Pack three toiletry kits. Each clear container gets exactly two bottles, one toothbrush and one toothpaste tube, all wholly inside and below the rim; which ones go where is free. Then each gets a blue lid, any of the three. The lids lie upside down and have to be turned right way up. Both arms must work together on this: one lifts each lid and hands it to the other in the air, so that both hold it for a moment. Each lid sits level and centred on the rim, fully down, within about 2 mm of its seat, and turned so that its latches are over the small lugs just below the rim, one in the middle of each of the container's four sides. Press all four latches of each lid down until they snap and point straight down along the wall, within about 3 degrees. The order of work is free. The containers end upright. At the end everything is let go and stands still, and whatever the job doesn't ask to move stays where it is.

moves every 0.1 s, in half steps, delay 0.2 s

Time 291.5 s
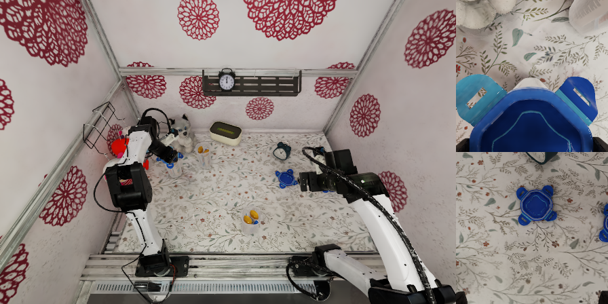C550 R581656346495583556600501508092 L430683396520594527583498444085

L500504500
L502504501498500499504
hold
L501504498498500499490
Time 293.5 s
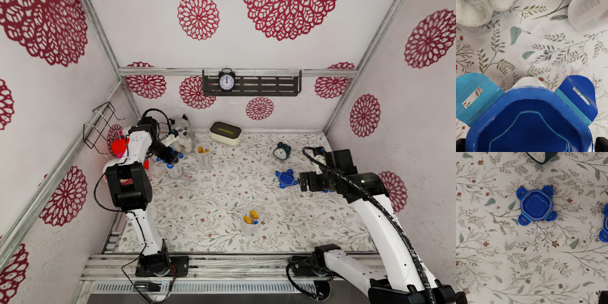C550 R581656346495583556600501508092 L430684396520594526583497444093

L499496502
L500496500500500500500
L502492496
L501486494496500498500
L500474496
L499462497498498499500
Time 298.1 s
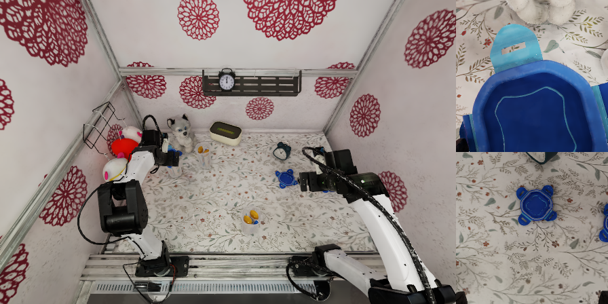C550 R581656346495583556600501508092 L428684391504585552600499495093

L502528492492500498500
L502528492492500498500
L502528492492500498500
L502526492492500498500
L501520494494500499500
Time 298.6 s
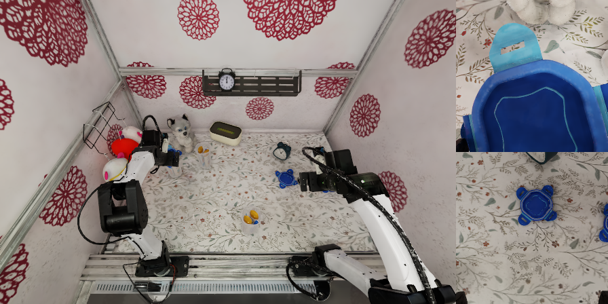C550 R581656346495583556600501508092 L428684391504586552600499495093

L500510496
hold
hold
L500498500500500500495
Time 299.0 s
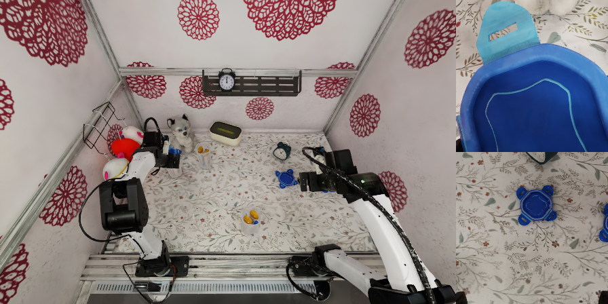C550 R581656346495583556600501508092 L428688391504587549600498495093

L500498500500500500495
L500498500500500500490
L500500500500500500490
L500502500500500500490
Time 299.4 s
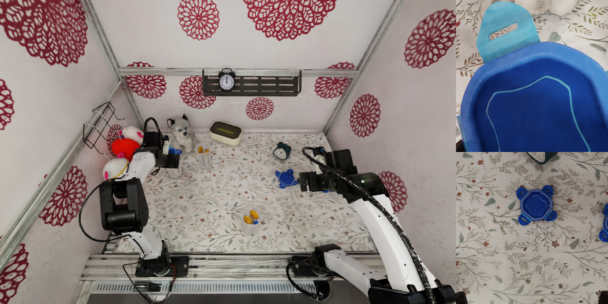C550 R581656346495583556600501508092 L428688391504587549600498495087

L501504498500500500490
L501506498500500500491
L500506496500500500493
L500506496500500500495
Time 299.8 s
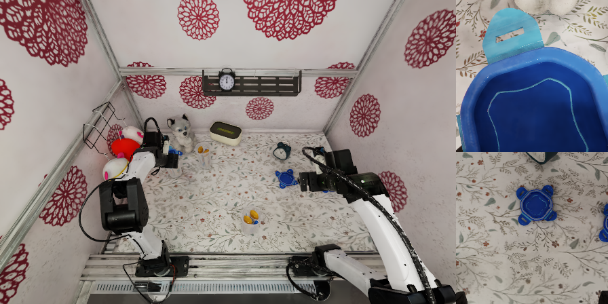C550 R581656346495583556600501508092 L428688391504587549600498495078

L500506496500500500495
L501506494497500501505
L501506494
L499506493
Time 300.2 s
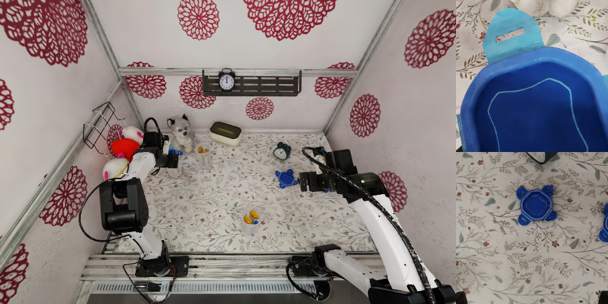C550 R581656346495583556600501508092 L428688391504587550600498495078

L501506494
L501506494
L501506494
L501506494
L501506494
L501506494
L503506495
L503504495
L503504495498502499516
L501504494498500499516
L501500498500500500511
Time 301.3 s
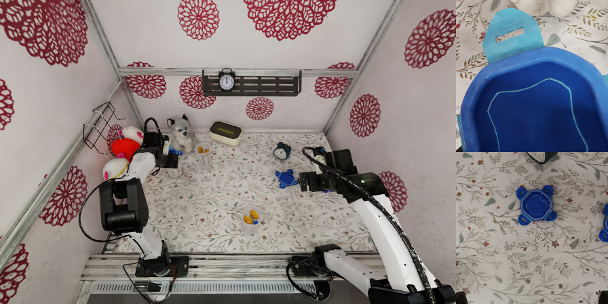C550 R581656346495583556600501508092 L428688391504586550600498495078

L497482516508500502500
L497476521509500500500
L498474519508500502500
L498466514506500501500
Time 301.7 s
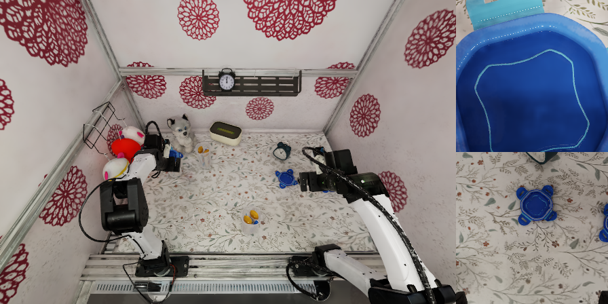C550 R581656346495583556600501508092 L429691387505589545600497495093

L499464506502500501500
L500454500
L499444497
L496438500500492500500
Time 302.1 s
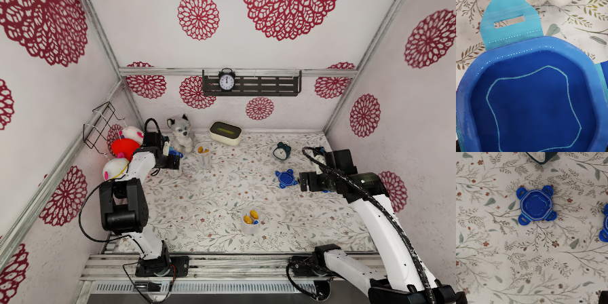C550 R581656346495583556600501508092 L429688389504589546600498495093

L494436499500486500500
L492444498502466501500
L490454498502450501500
L496470498503434499500
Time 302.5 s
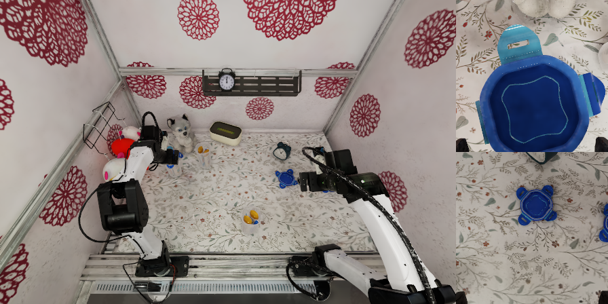C550 R581656346495583556600501508092 L428681390504589546600498496093

L499472502506422501500
L504482506508428502500
L507494510506438501500
L501510507504458502500
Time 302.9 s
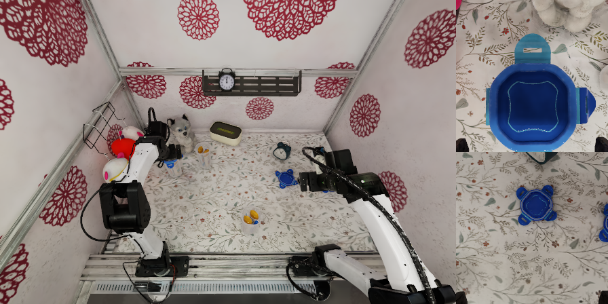C550 R581656346495583556600501508092 L431675390491588546597498524093

L497518505501474503500
L493516501501486503500
L493516501499492502500
L494516499
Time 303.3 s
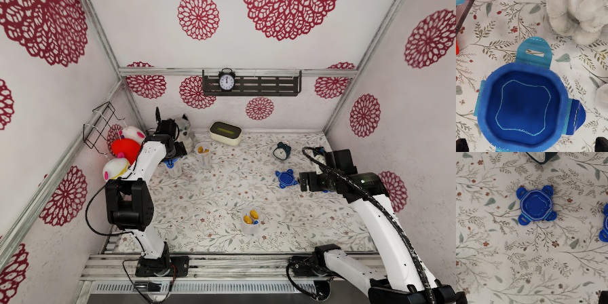C550 R581656346495583556600501508092 L433676391482587545591497541093

L493514501
L493514501
L493512501
L493512501
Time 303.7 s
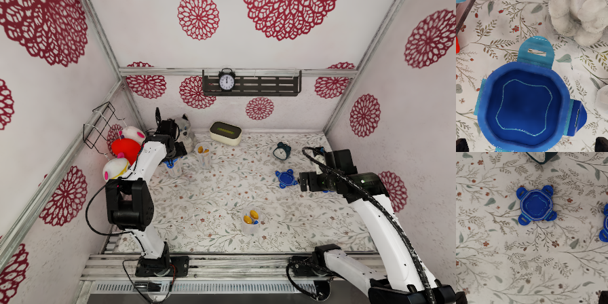C550 R581656346495583556600501508092 L433676391482587545591497542093

L493512501
L495510502
L496506500
hold
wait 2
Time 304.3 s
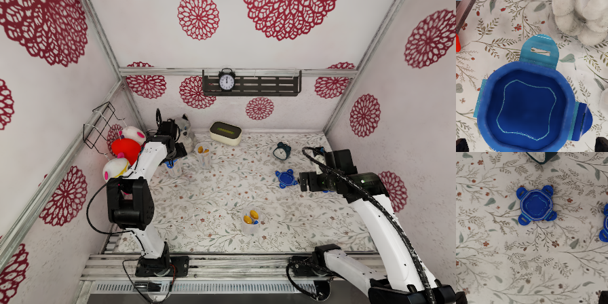C550 R581656346495583556600501508092 L432678391481588544590498543093

hold
L499500502
L501500503
L502504505503500499500
L501508507
L501518507504500500500
L501522507
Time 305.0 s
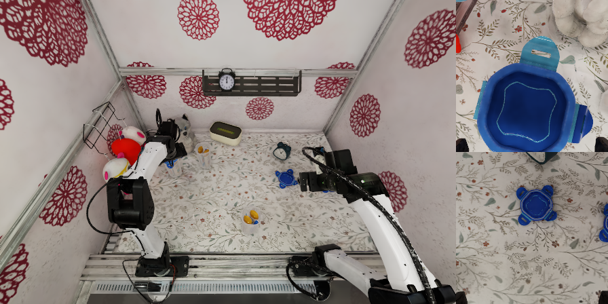C550 R581656346495583556600501508092 L432678392480587545590498544093

L502530505
L501528507
L502530505
L503528504500500500500
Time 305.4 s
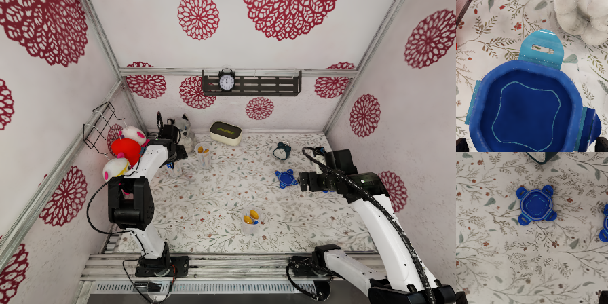C550 R581656346495583556600501508092 L432682392480587545590498544093

L502524501
L501518498497500501500
L501512498
L503508499
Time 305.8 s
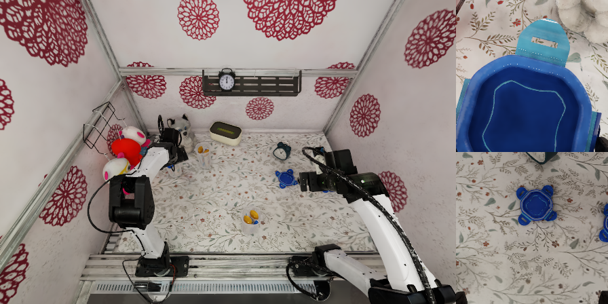C550 R581656346495583556600501508092 L432686392480587546590497544093

L503506499
L503506499
L503506499
L503506499
L503506499
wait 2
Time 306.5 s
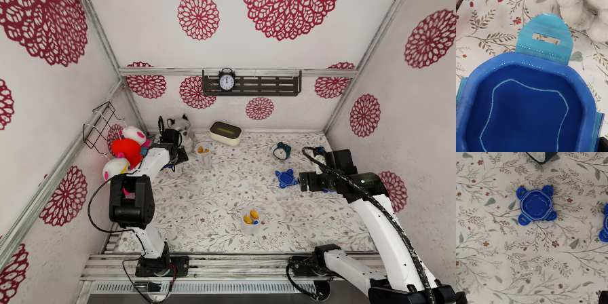C550 R581656346495583556600501508092 L432687392480587545590498544093

hold
L500498500500500500495
L500498500500500500495
L500500500500500500490
L500500500501500498490
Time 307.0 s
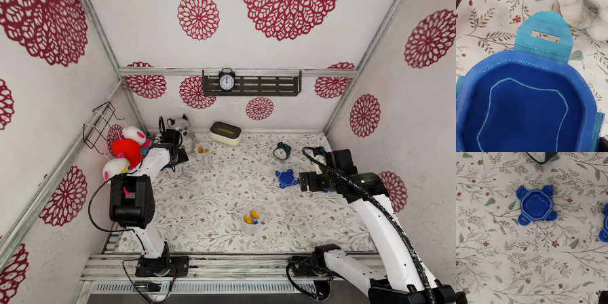C550 R581656346495583556600501508092 L432688392480587545590498544090

L500502500501500498490
L500504500501500498490
L501506498501500498495
L502508496499500497491
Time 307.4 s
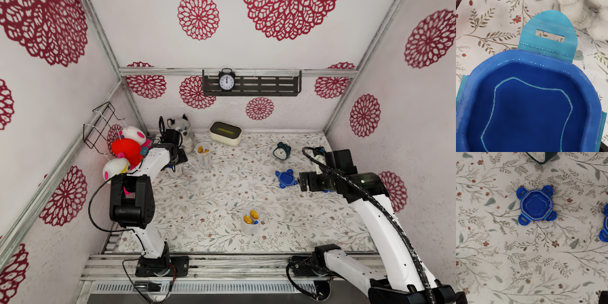C550 R581656346495583556600501508092 L432688392480587545590498544082

L502506496499502497495
L503506495499502497495
L503506495499502497495
L503508495497502496505
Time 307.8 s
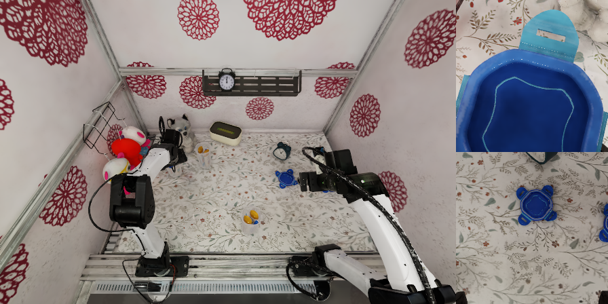C550 R581656346495583556600501508092 L432688392479587545590499544080

L501506494
L503506493
L505506494
L505506494
L505506494496502498514
L505506494496502498514
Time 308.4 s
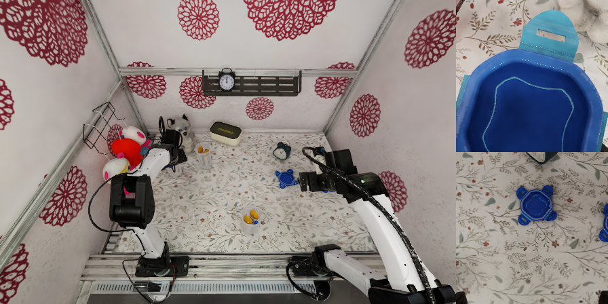C550 R581656346495583556600501508092 L432688392479586546590498544080

L503504495498500499509
L497494501
L496490503501500503500
L496488500499500502500
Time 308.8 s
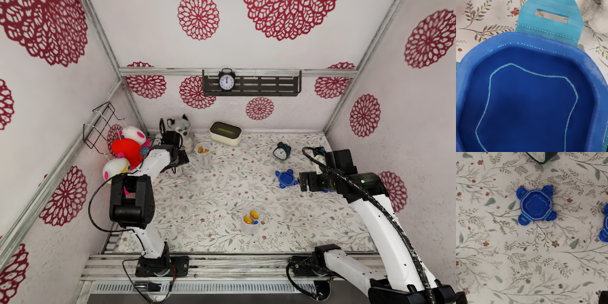C550 R581656346495583556600501508092 L433690391481588544590498543093

L497476496497500501500
L497464496497500501500
L497442501
L496428505501498503500
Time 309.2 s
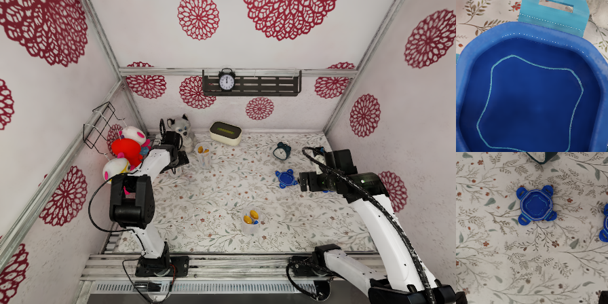C550 R581656346495583556600501508092 L433690389481589541590499543093

L492426503502492501500
L489428499502486501500
L485444495498466499500
L477456493494450499500
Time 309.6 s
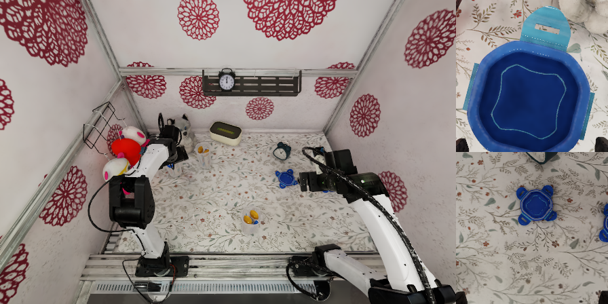C550 R581656346495583556600501508092 L433682390481589541590499544093

L471470506492432498500
L465484512489420499500
L467496518491426500500
L469500519495436502500
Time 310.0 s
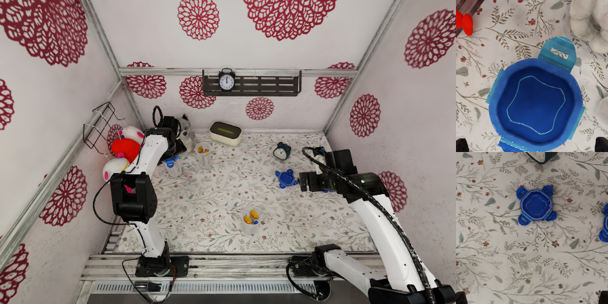C550 R581656346495583556600501508092 L431676392477591535578496562093

L474504512498456504500
L479504512502472505500
L485504504501486507500
L485500504501492507500
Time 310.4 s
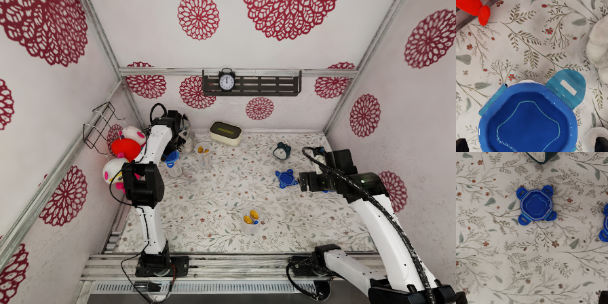C550 R581656346495583556600501508092 L429678397471592525559496581093

L486496502500494509500
L486496502500496509500
L486496502500496509500
L486496502501496507500
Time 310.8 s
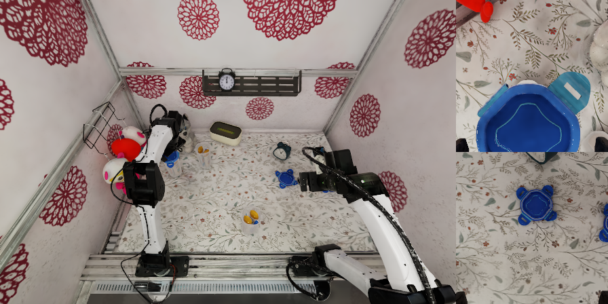C550 R581656346495583556600501508092 L429679397471593524556496582093

L486496502501496507500
L488496503501496507500
L490496502
L495496502
L497494501
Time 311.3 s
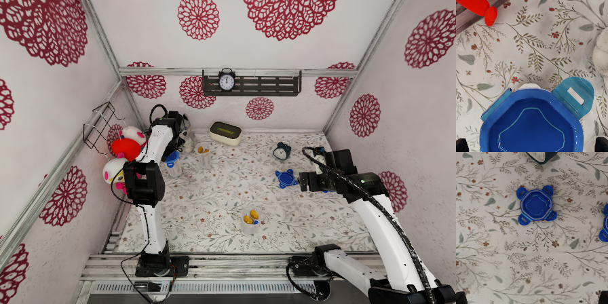C550 R581656346495583556600501508092 L428679397468592524556498583093

L499496502
hold
hold
hold
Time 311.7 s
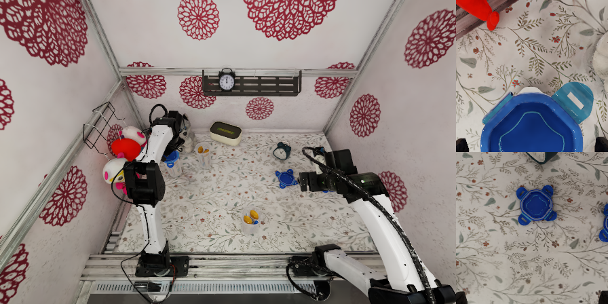C550 R581656346495583556600501508092 L427678398467591524555498584093

L502500501
L503502504
L504508506503502499500
L506514507
L506524505
L506532505
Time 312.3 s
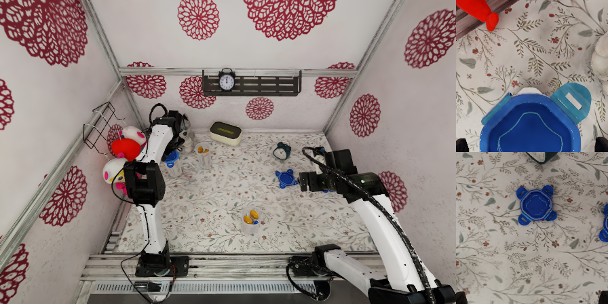C550 R581656346495583556600501508092 L427678398467591524555498584093

L505538503
L504538500
L505530498
L505520498500502500500
